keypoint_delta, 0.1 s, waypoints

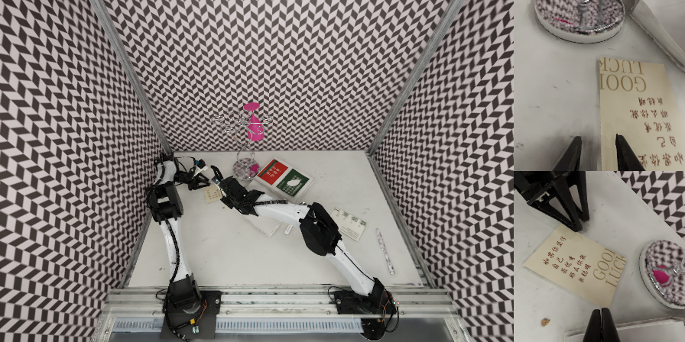R -140 788 523, -41 61 68, 65 -32 69, 0. L -263 853 620, 78 60 19, 35 -15 -93, 31. Camera 881, -1 78 63, 100 1 0

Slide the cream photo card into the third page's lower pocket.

R453538489466469498470479498 L496486497507487508508484509
